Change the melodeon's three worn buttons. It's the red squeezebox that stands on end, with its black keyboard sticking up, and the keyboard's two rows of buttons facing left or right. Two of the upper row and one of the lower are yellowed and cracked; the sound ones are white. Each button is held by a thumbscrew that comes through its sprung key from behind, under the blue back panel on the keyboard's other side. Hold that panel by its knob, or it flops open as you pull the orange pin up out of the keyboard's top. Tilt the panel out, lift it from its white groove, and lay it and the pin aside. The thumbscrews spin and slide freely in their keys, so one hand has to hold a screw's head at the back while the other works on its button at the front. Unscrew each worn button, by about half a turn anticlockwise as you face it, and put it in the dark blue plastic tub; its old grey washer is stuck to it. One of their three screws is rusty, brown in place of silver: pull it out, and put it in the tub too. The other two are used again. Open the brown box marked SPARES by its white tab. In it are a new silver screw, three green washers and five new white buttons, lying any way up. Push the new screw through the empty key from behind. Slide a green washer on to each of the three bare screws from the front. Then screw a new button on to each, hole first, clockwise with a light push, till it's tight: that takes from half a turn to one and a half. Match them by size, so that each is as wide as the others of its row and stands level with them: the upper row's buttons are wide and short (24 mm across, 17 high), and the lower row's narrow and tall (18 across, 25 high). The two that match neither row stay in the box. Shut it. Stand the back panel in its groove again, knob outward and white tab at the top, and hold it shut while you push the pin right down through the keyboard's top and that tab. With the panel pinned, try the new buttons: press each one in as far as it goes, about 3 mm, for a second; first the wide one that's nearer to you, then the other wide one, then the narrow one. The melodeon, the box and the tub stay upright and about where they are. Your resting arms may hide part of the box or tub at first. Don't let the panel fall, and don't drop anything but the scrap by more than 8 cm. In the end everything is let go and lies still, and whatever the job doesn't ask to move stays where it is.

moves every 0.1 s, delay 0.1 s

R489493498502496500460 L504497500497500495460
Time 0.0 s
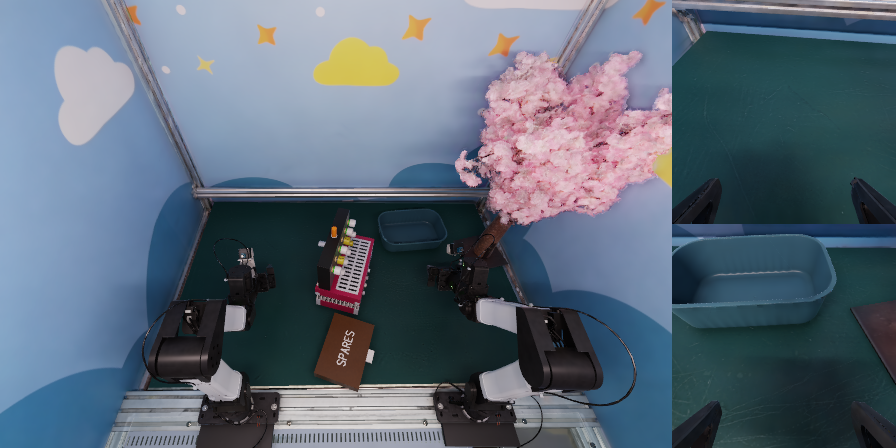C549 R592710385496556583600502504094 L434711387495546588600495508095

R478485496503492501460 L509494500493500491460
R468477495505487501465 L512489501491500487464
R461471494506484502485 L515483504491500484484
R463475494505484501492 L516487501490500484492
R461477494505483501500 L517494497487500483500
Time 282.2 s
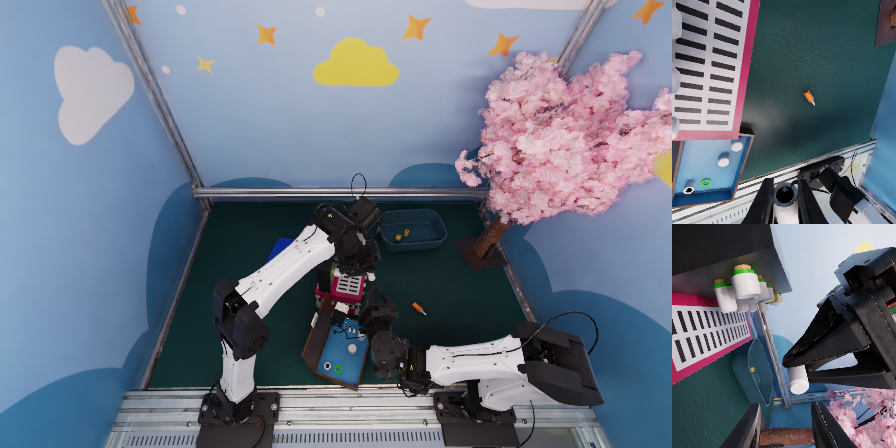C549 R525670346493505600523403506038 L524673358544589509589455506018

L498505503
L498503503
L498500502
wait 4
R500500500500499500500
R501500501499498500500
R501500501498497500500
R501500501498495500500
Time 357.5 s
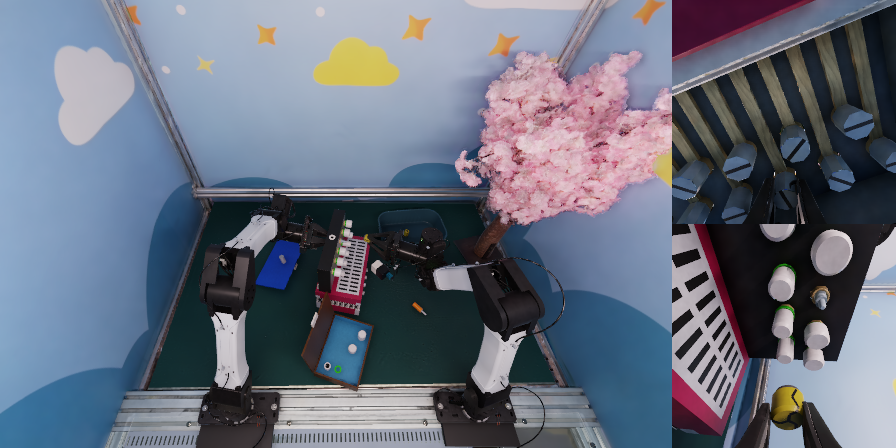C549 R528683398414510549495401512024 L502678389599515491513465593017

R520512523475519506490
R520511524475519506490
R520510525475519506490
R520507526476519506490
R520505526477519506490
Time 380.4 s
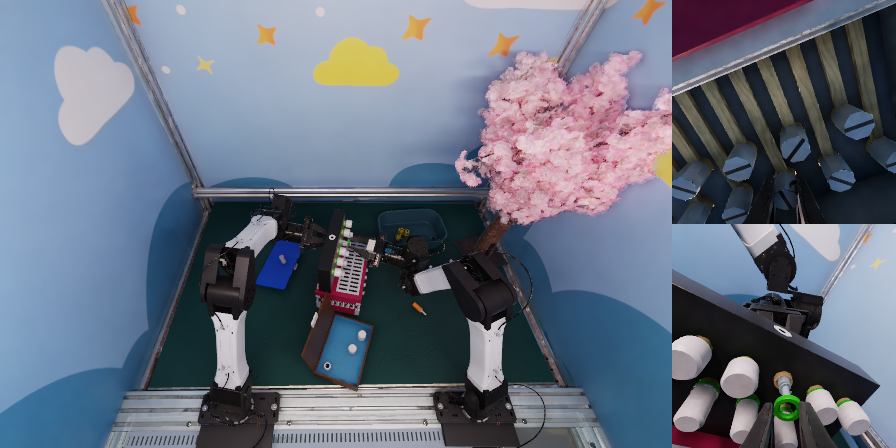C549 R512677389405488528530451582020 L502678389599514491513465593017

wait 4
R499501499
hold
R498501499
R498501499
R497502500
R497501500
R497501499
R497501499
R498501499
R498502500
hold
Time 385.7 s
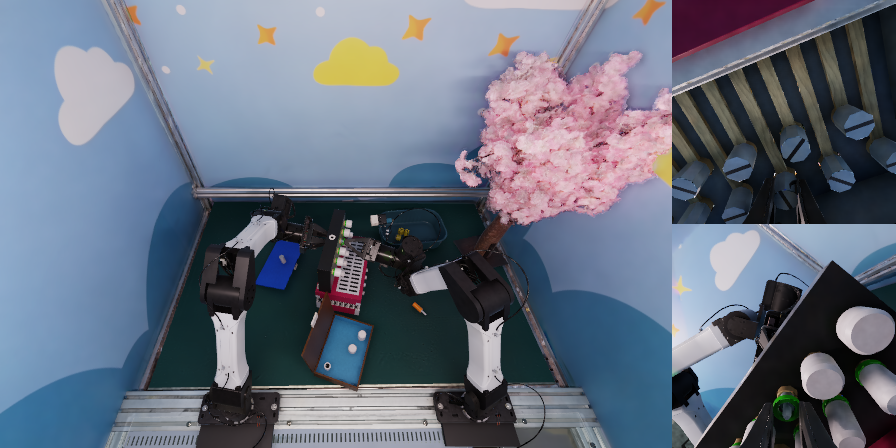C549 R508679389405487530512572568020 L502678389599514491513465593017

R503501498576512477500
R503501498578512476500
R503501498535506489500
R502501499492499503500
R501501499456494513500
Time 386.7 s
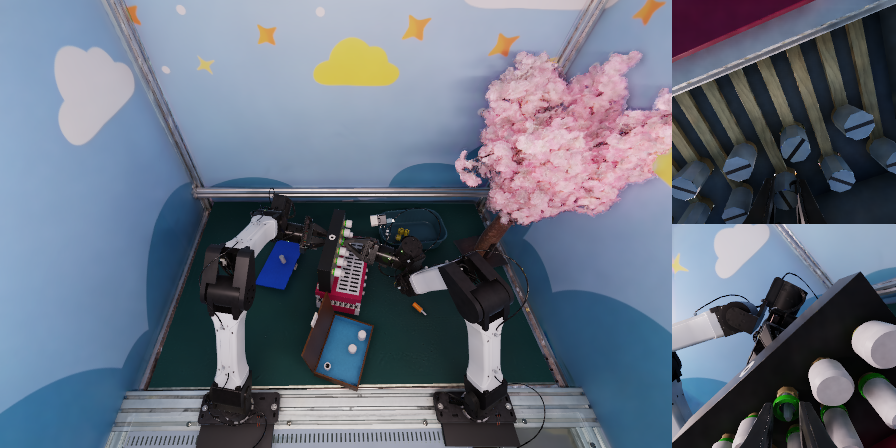C549 R507680389406487530508581559020 L502678389599514491513465593017

R498500500480497506500
R498500500489498503500
R500500500500500500500
R500500500500500500500
hold
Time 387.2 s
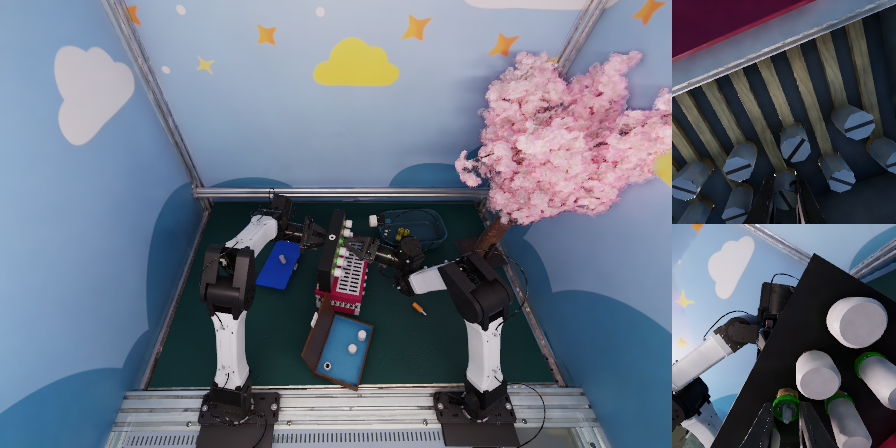C549 R507680389406487530503588547020 L502678389599514491513465593017

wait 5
R499500500
R498500500
R497500500
R496500501
R497500501
R498500500
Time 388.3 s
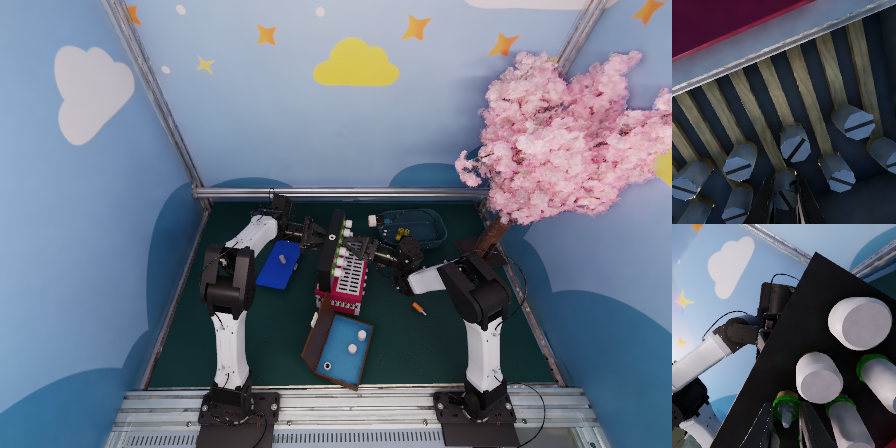C549 R506680389406487531503588547020 L502678389599514491513465593017

hold
hold
R500500500
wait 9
R500500501500500500514
R500500501500500500508
hold
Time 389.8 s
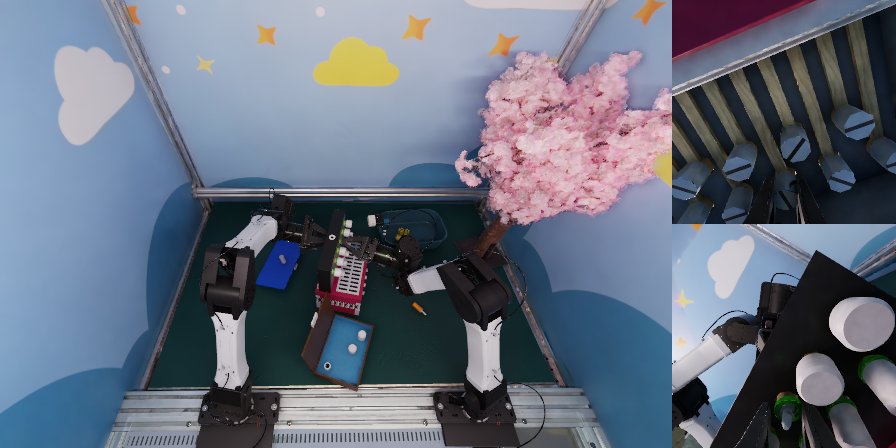C549 R505679389405487530503588548031 L502678389599514491513465593017

R502501500
R502502500
R502501500
R502502500
R507501498
R512502497
R521502495
R529499492
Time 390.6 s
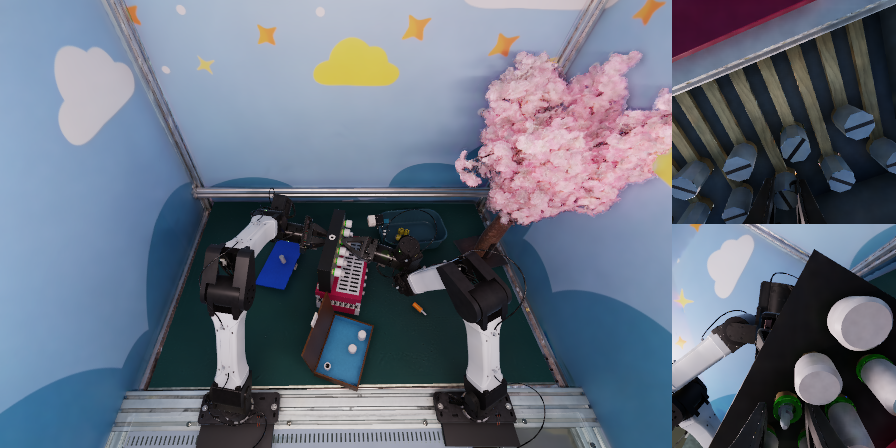C549 R506681389405488530503588547029 L502678389599514491513465593017

R527495485503499499500
R523491479505498497500
R514489473509495495500
R508487469512493493500
R505490468513492492511
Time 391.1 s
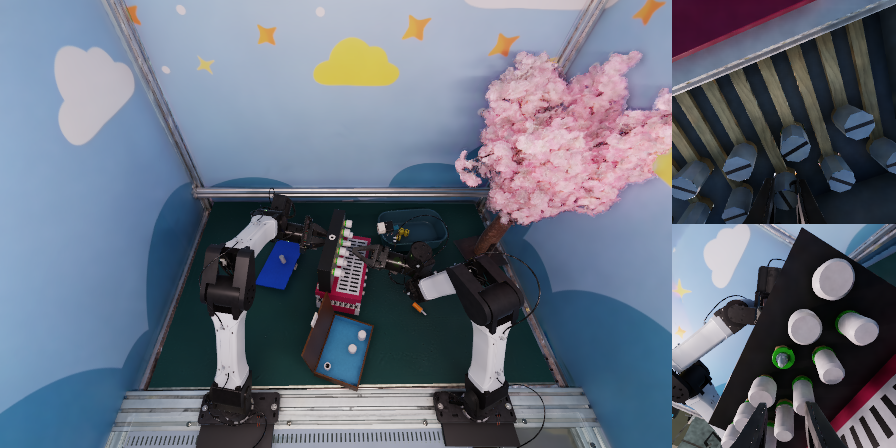C549 R514683381403492525506587549028 L502678389599514491513465593017

R505495468513492490511
R504499469513491489506
R503502469513490488500
R503503470513490488500
R503506470512490488500
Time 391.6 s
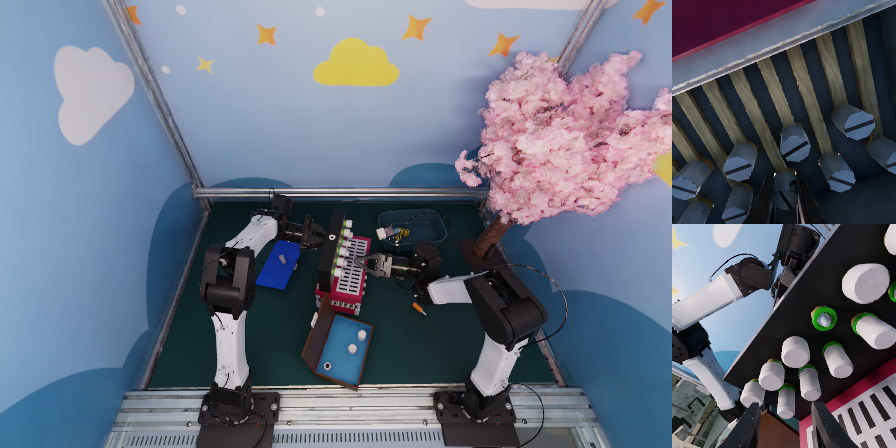C549 R515682372401501515510579561038 L502678389599514491513465593017

R503508471512490488500
R503509471511489488500
R502510471511489487500
R501508472512488487500
R500504474513487488500
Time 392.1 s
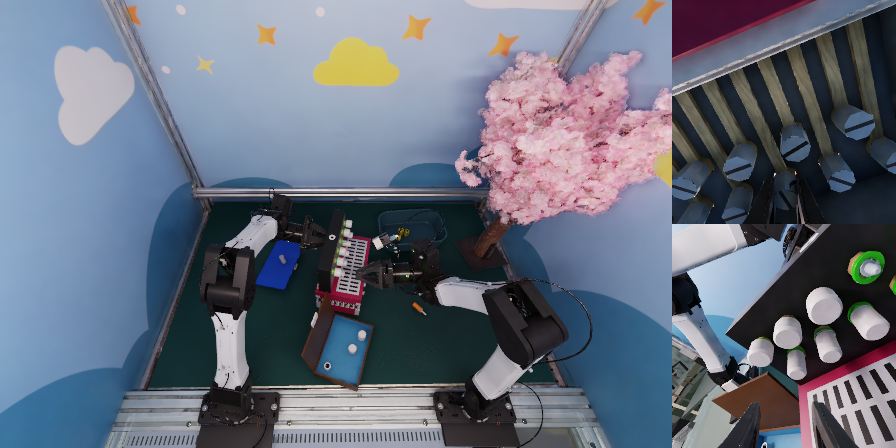C549 R516685363401515503513569571038 L502678389599514491513465593017

R501503475514487488500
R502504474514486487500
R502506472514486486500
R503506472514486486500
R504508473514486485500
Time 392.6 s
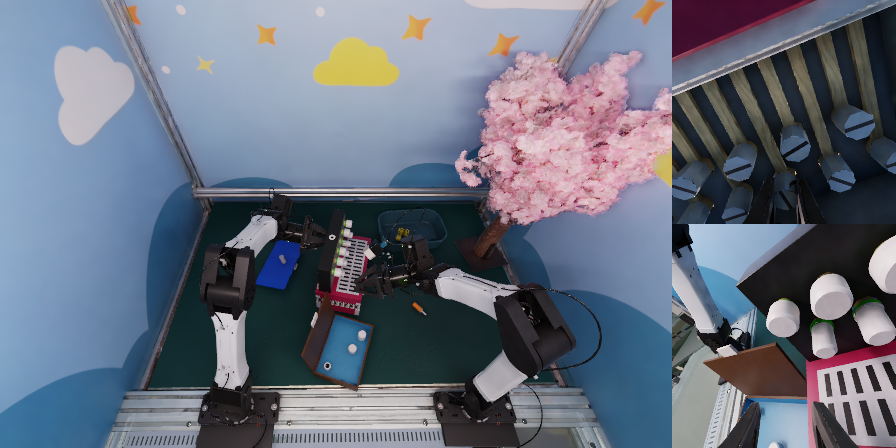C549 R515688355406533489509553584038 L502678389599514491513465593017

R505509474515485484500
R504508475516485483500
R505511475516484483500
R506514475515485482500
R506515477514485482500
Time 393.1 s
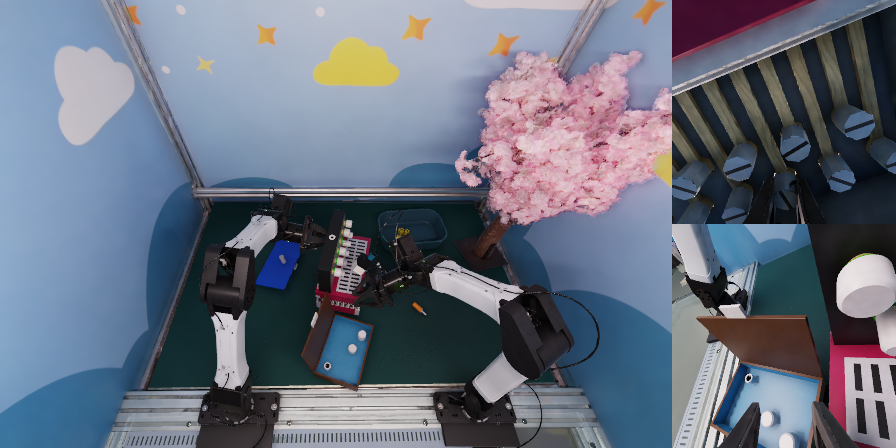C549 R514691348416550481501537593038 L502678389599514491513465593017

R506515479514485481500
R506515481514485481500
R506516482514485481500
R507517483514485481500
R507517484514485481500
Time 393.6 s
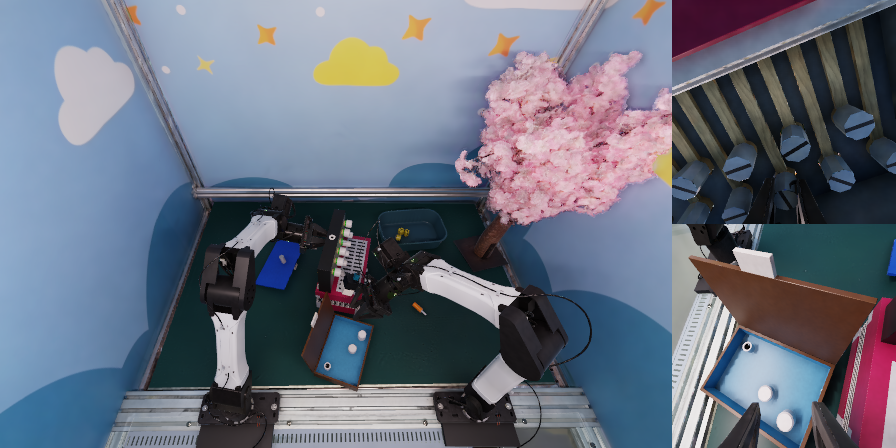C549 R512696340435572477485518597038 L502678389599514491513465593017

R507516486514485481500
R508515486514485481500
R508515487515486481500
R508515488515486481500
R508514489515486481500
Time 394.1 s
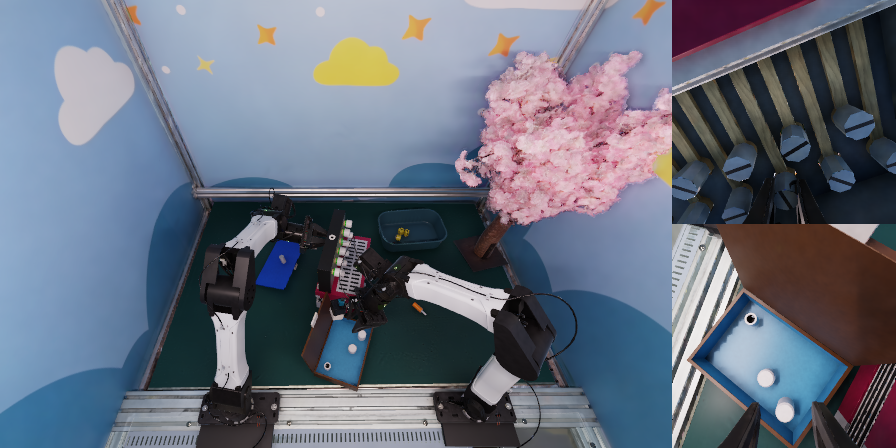C549 R511701334456587480467504594038 L502678389599514491513465593017

R508514491515486481500
R508514491515486482500
R508513492515486482500
R508512493515487482500
R508511494515487482500
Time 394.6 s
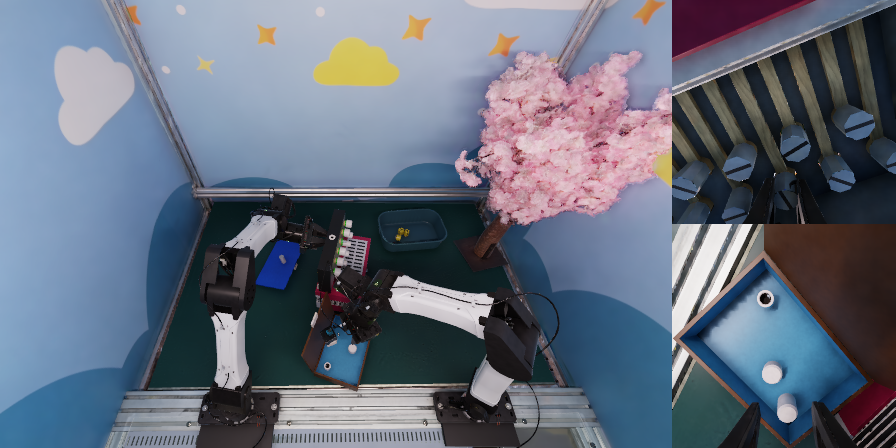C549 R510707329477597491448496585038 L502678389599514491513465593017

R509511495513489484500
R509511497512490485500
R510511500508494489500
R509509502505497492500
R509507503503500495500
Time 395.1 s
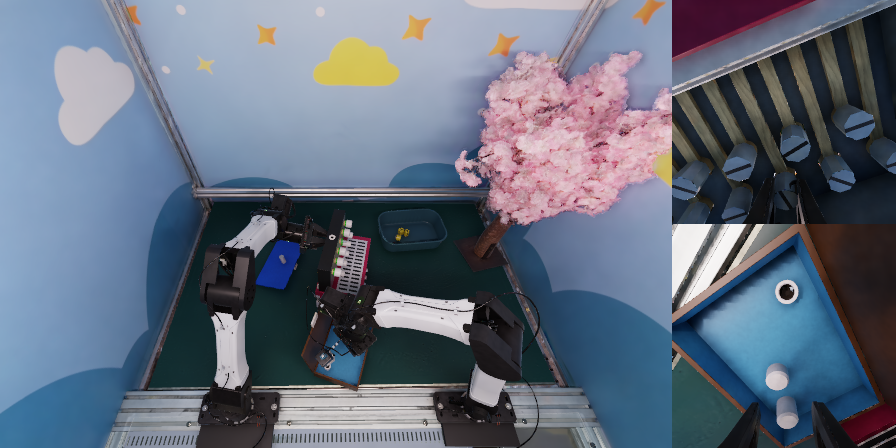C549 R509712327491600501437493577038 L502678389599514491513465593017

R508507502502500496500
R508509500501500497500
R509512498500500497500
R509514497499500496500
R508510498500500496500
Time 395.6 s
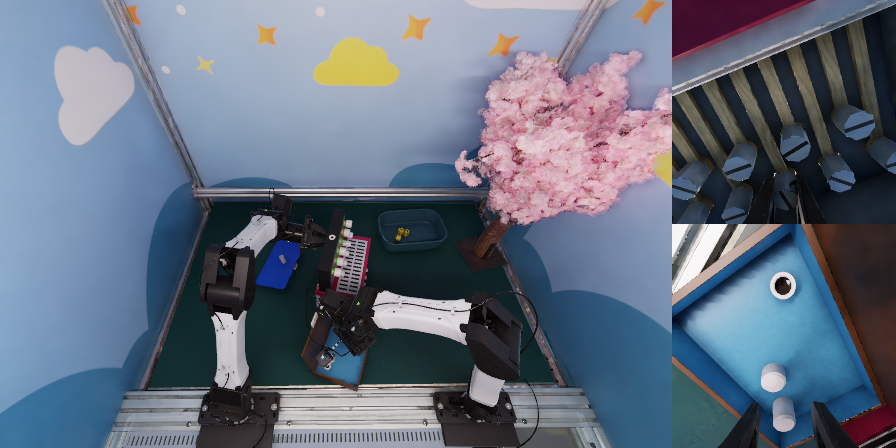C549 R510714327491600503437492577038 L502678389599514491513465593017

R507507498500500497500
R508504498500500497500
R509504497499500497500
R509503497499500497500
R509503497499500496500
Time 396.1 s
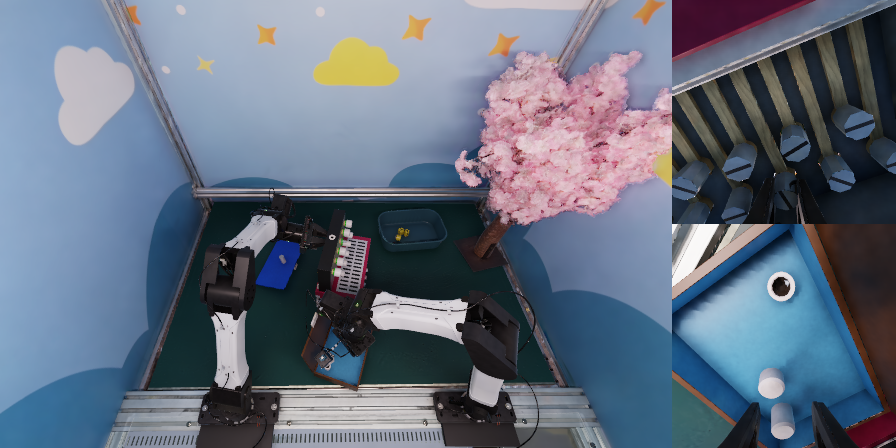C549 R509715328491600504437492577038 L502678389599514491513465593017

R508502497499500497500
R507501498
R506501498
R504500499
R502498500
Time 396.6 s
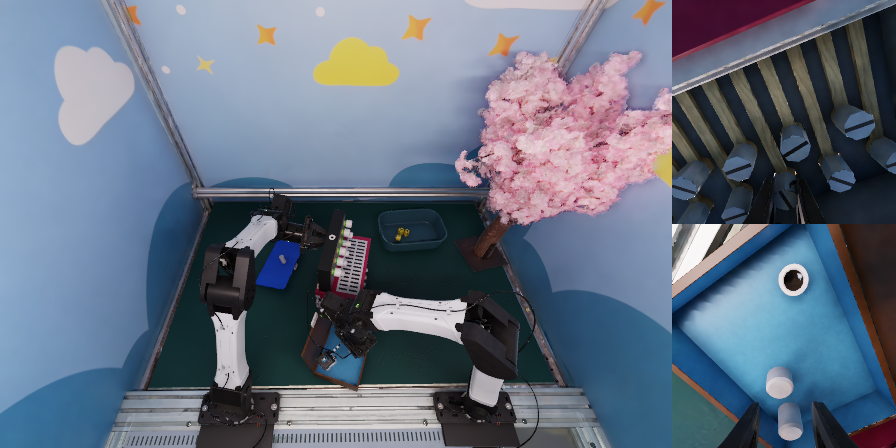C549 R511716327494600503437494577038 L502678389599514491513465593017

R501498500
hold
hold
R499498501
R499498501
R499498501
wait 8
R500502501500500499500
R500506501
R501511501499500497500
R501515501498500496500
R501518501498500495500
R501519500498500495500
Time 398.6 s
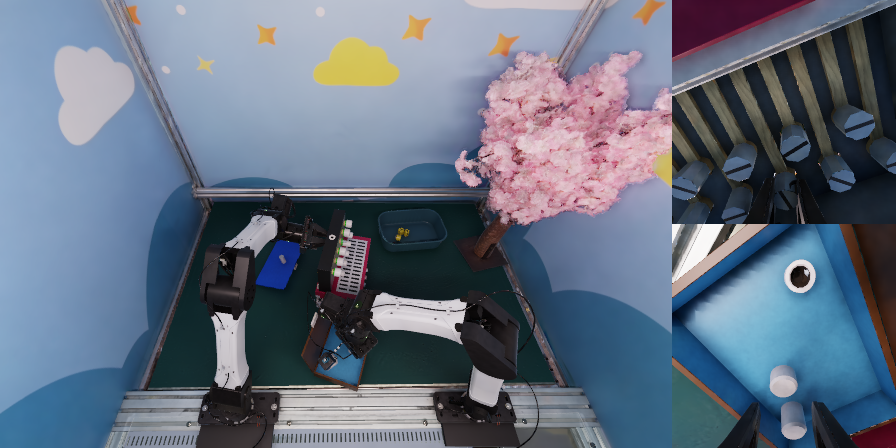C549 R512717327495600502437495577038 L502678389599514491514465593017

R500518501498500495500
R499516501498500496500
R498515501498500496500
R498513502499500497500
R497512502
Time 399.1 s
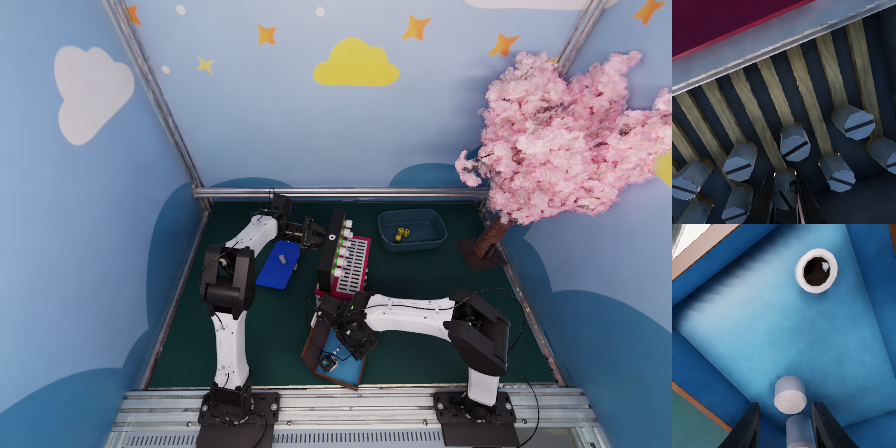C549 R513721326500600500436500577038 L502678389599514491514465593017

R497510502
R497510502
R497510502
R497509502
R497509502
R498507501
R498503501
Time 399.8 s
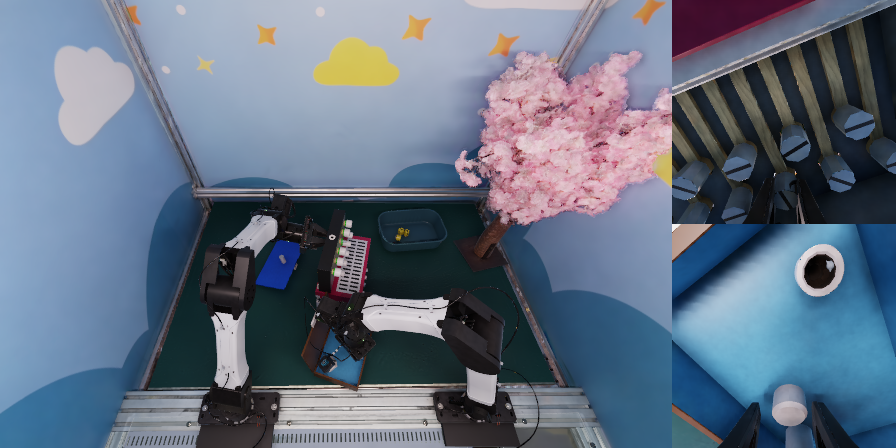C549 R513724326502600499436502577038 L502678389599514491514465593017

R498500501
hold
hold
hold
hold
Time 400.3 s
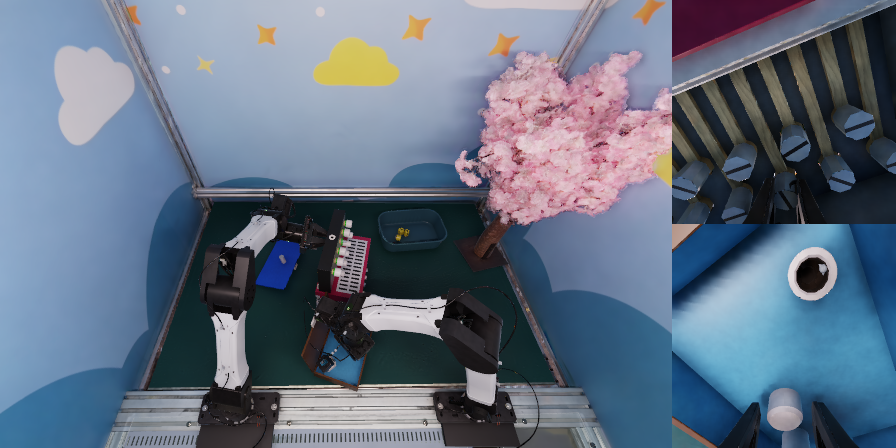C549 R512723327501600500436501577038 L502678389599514491514465593017

R501501500499500499462
R501500500499500499462
R501500499499500499478
R502500499499500499478
R502500499499500499478
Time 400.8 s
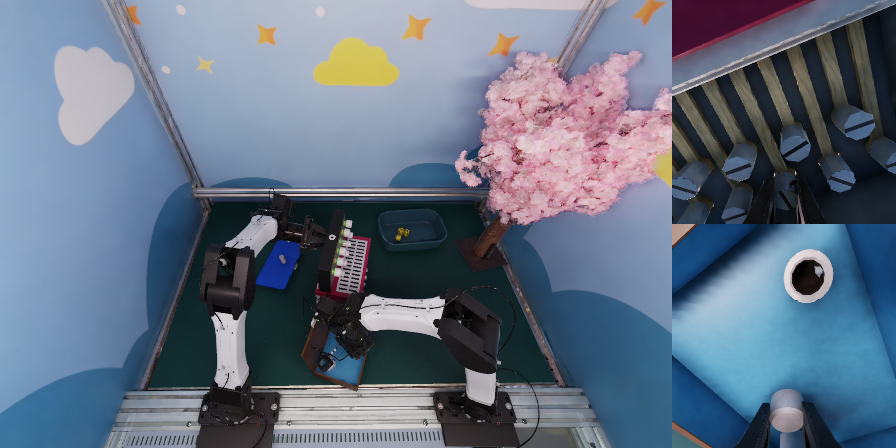C549 R512724327501600500436501577024 L502678389599514491514465593017

R502494499500500501490
R502488499501500503490
R501475499503500507490
R500463500505500510490
R505456507507500515490
R510457513507499518490
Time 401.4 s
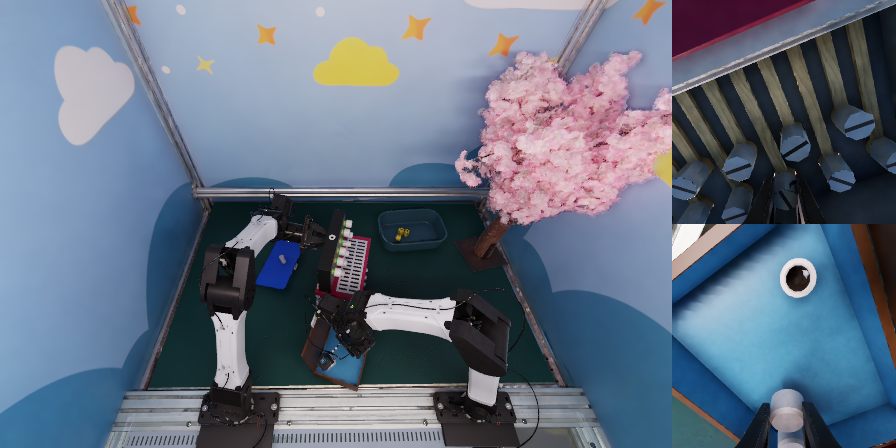C549 R511715328493600504436493577024 L502678389599514491514465593017

R515464518508498520490
R512467521510496523490
R506470519512493524490
R502471518513491526490
R499473518515489526490
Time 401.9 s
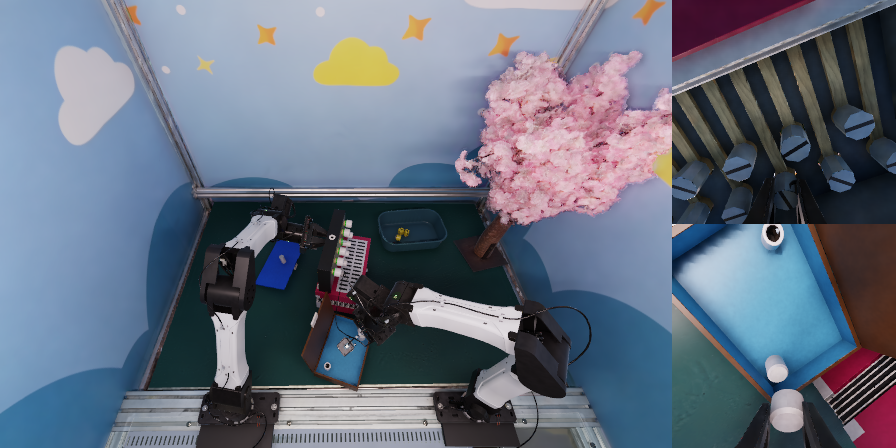C549 R520704335471595514439470574024 L502678389599514491514465593017

R499474518516488526490
R497474518517487525490
R495473518518486525490
R494473518519485525490
R493473517520485525490
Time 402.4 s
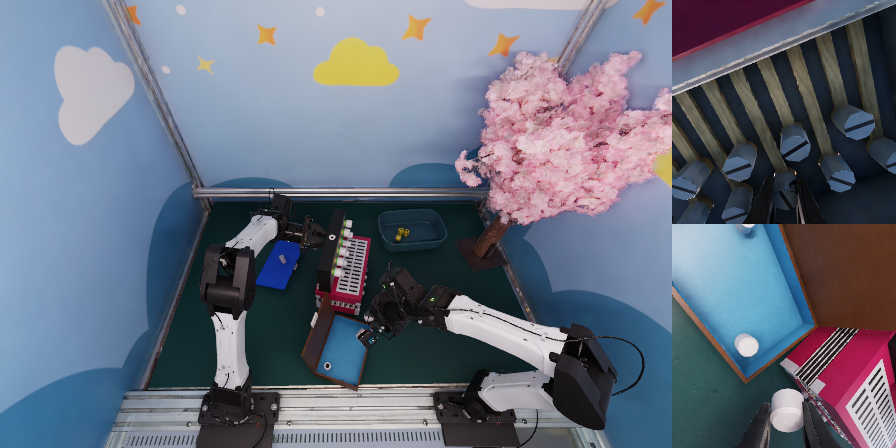C549 R524698341449583523442447562024 L502678389599514491514465593017

R493473517521484525490
R492473517523484524490
R492472519524484524490
R491470519525484523490
R491468521527484523490
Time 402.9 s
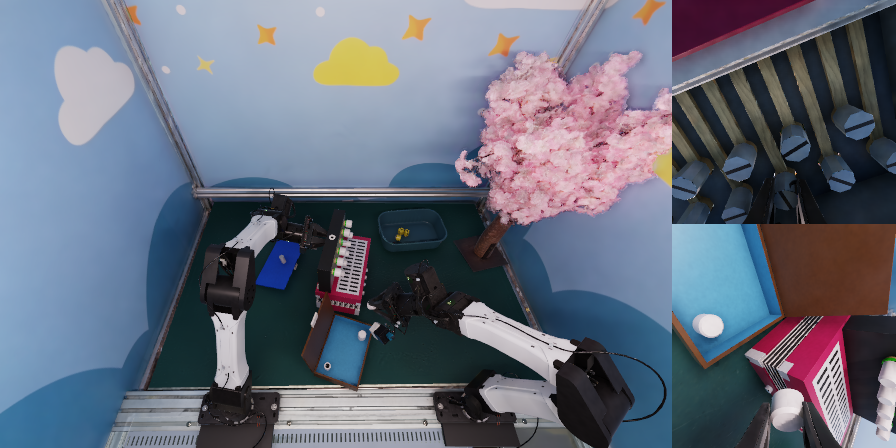C549 R526694349427562530451423541024 L502678389599514491514465593017

R490469522527483522490
R490473524527484520490
R491473525528484519490
R490470527529485519490
R490468529530485519490
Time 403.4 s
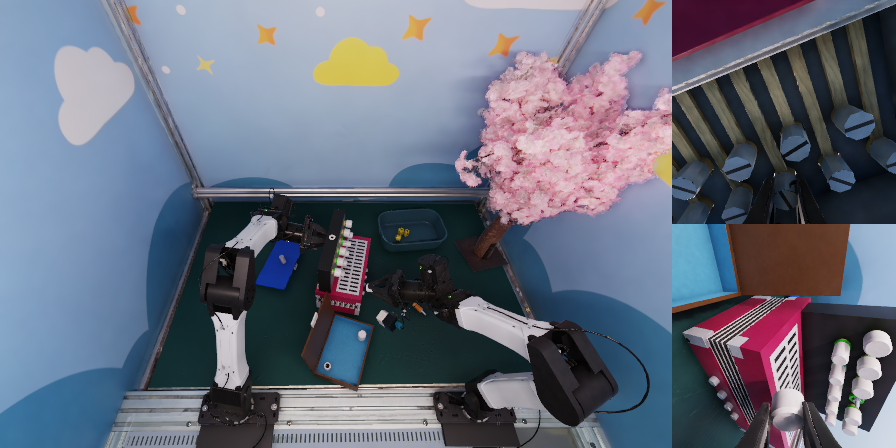C549 R525690359414541531462409517024 L502678389599514491514465593017

R489465532531486518490
R487459537533487518490
R489458528529490515490
R489458527528491513490
R491462526525492512490
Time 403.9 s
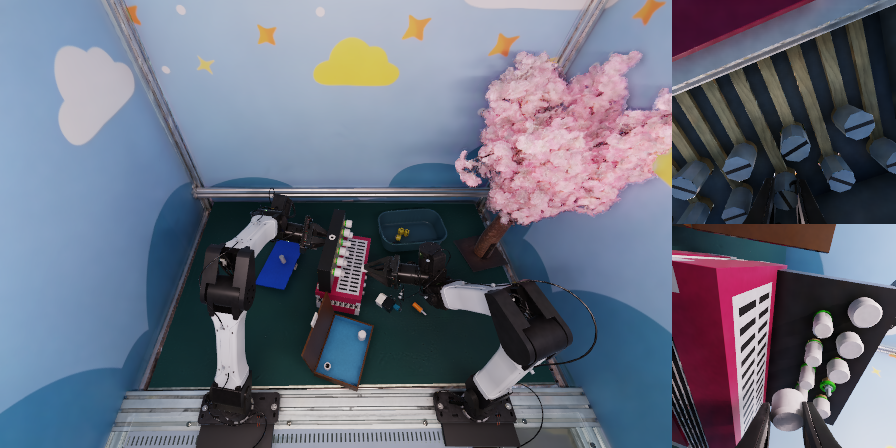C549 R522685373405518527478403488024 L502678389599514491514465593017

R491467528523493510490
R492472525519495508490
R492474517516495507490
R492476514514496506490
R494482508511497505490
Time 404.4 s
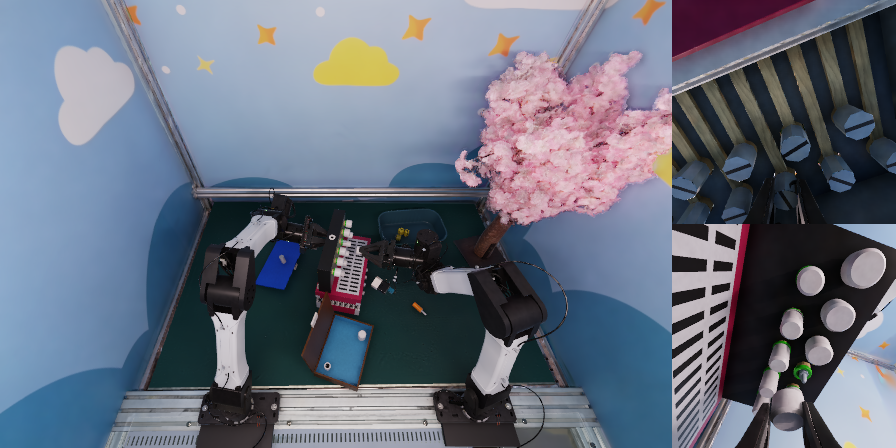C549 R519679384403506524487406469024 L502678389599514491514465593017

R493486504508498504490
R491488501506499503490
R490488501505499503490
R490488500505499503490
R489490500504500503490
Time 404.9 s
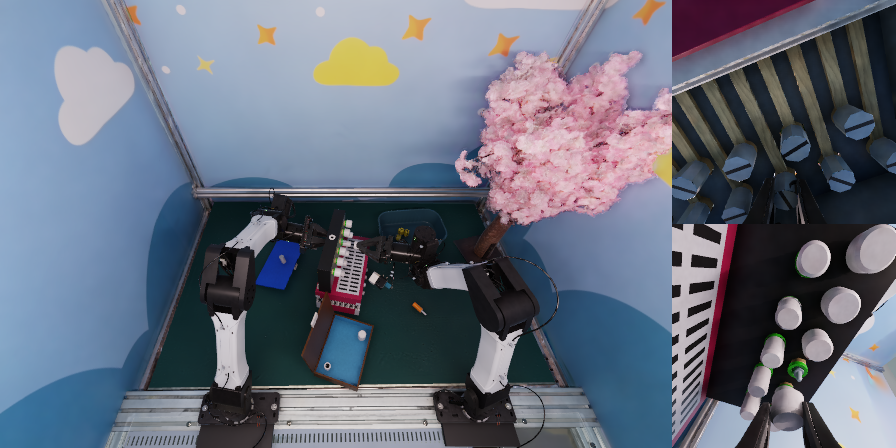C549 R517678386403504522489407466024 L502678389599514491514465593017

R489491501504500503490
R489490502503501503490
R492490503503501503490
R495489502503501503490
R497490502503501502490
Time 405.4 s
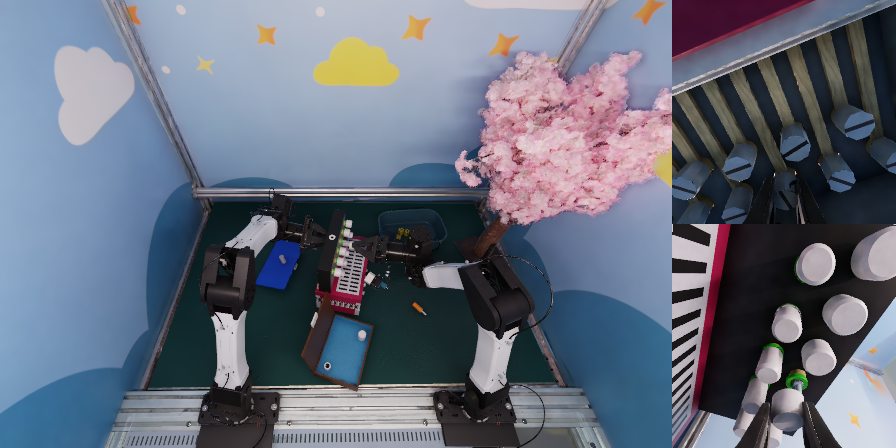C549 R514678386402503521489407465024 L502678389599514491514465593017

R497490501503501502490
R497491501503501502490
R497491500503501502490
R498492500503501502490
R499492500502501502490
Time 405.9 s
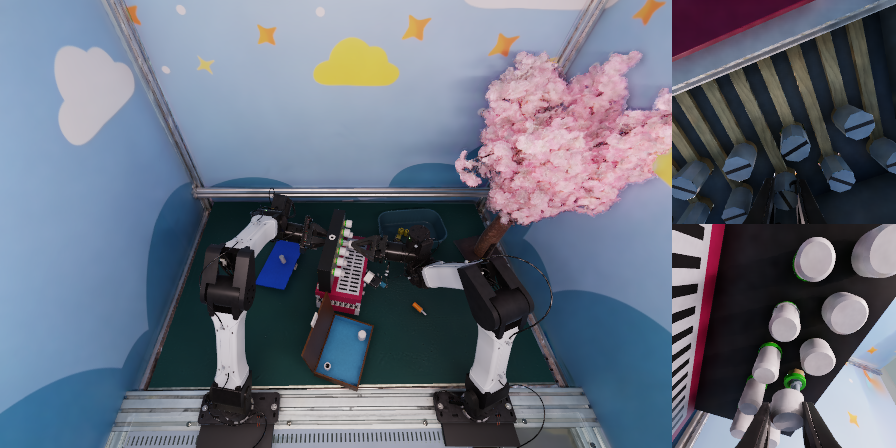C549 R513677386402503522490407464024 L502678389599514491514465593017

R500494500
R500495500
R500497500
hold
hold
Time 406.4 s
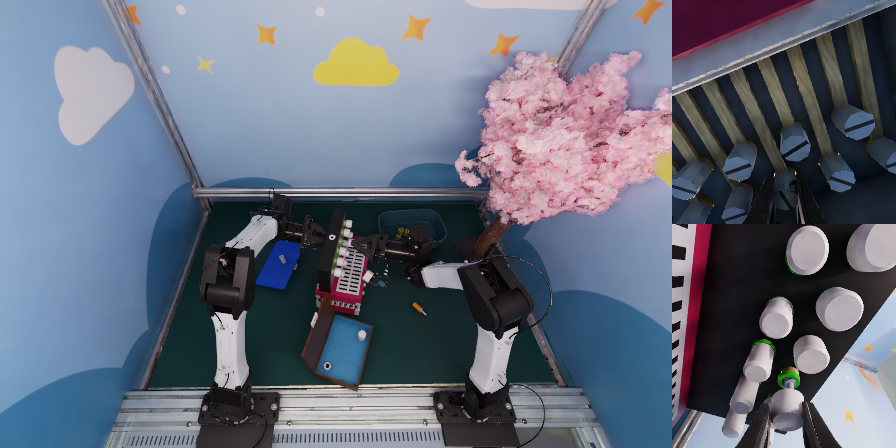C549 R513676387403501523490407463024 L502678389599514491514465593017

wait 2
R499499500
R498499500502499500490
R497499501
R497499501502499501490
R497501501
R498503501
R499505501
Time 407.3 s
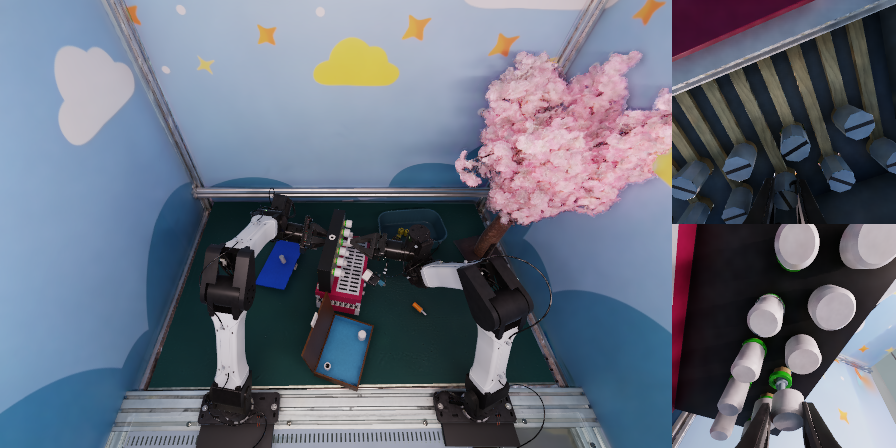C549 R512674386402499522492408461024 L502678389599514491514465593017

R499506501
R499507501
R499507501
R499505501
R500502500
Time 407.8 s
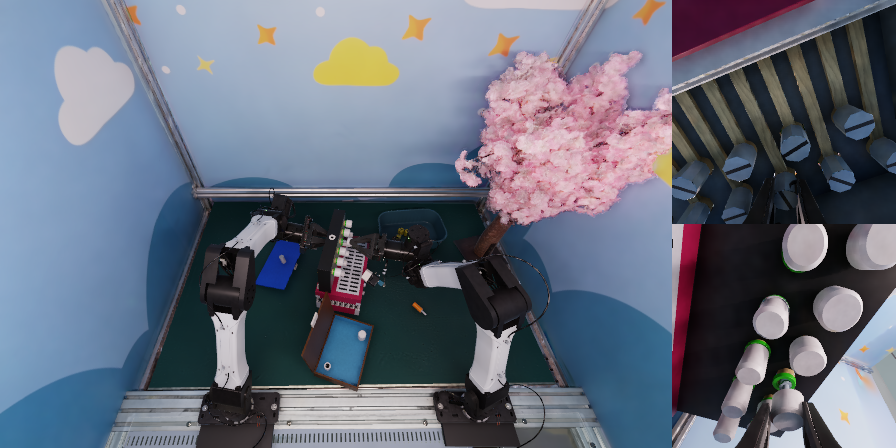C549 R512676387402500522492408461024 L502678389599514491514465593017

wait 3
R499500500501499500490
R498500500
R495499501
R494500500
R493501500
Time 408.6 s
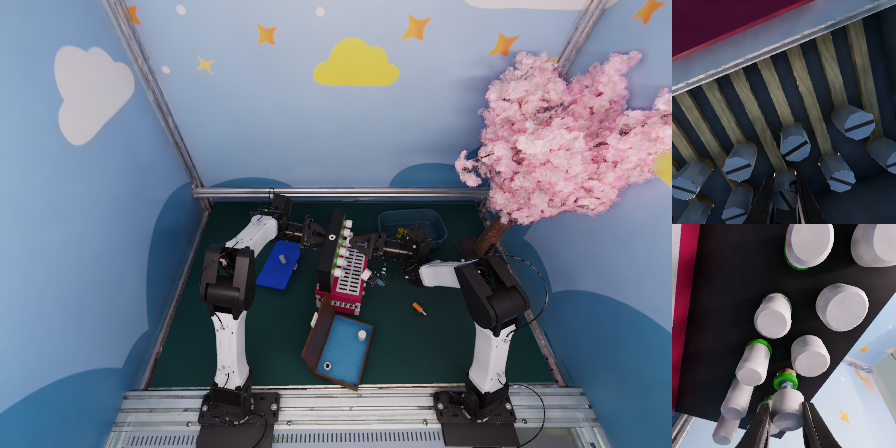C549 R511675387402499521492409460024 L502678389599514491514465593017

R494502500
R494501502
R495501502
R496501502
R496501502
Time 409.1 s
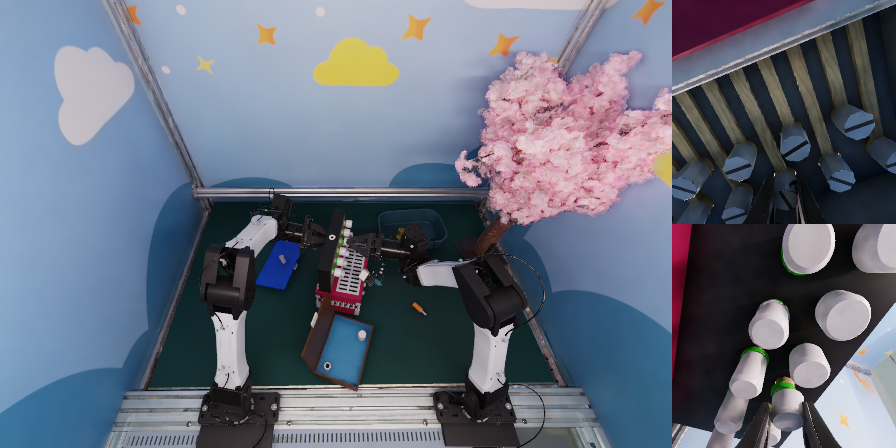C549 R510675387402499520493409460024 L502678389599514491514465593017

R497501502477500504490
R498501502455499509490
R498501501437499512490
R498501501428498514490
R499501500423498515490
R499501500420498516490
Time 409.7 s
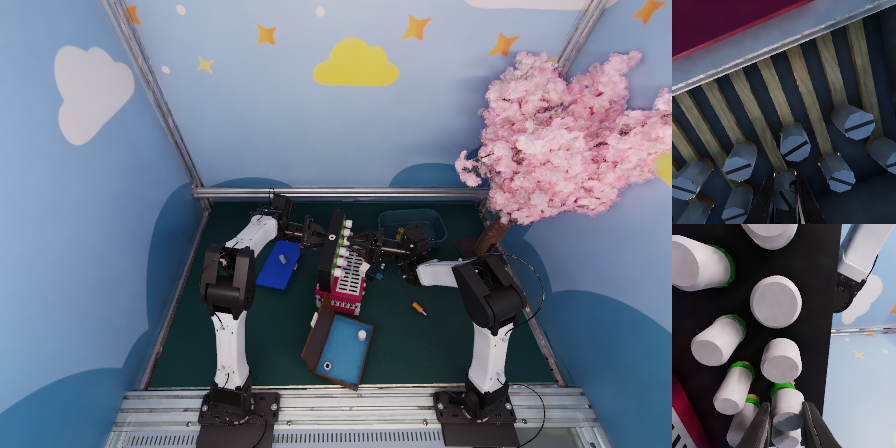C549 R510675389402499521504401515024 L502678389599514491514465593017

R499501500419498516490
R498502499418497516490
R498502499418497516490
R498502499418497516490
R498502499418497516490
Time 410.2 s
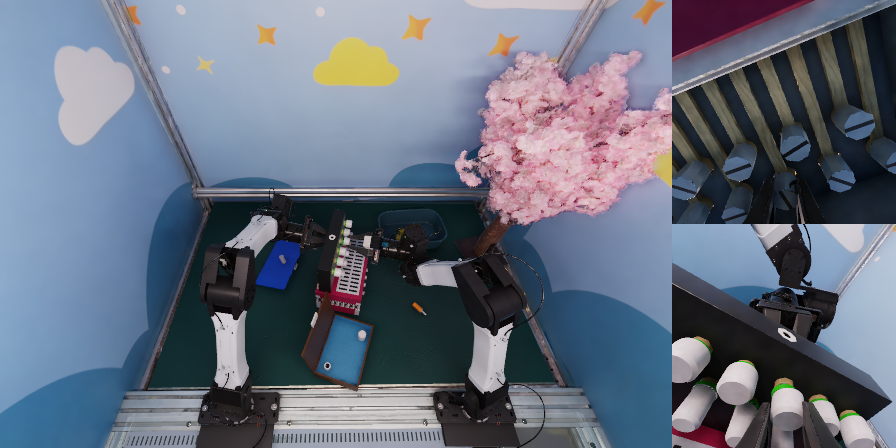C549 R510677390402499521520467592024 L502678389599514491514465593017

R498502499418497517490
R498502499418497517490
R498502499418497517490
R498501498419497517490
R498501498419497517490
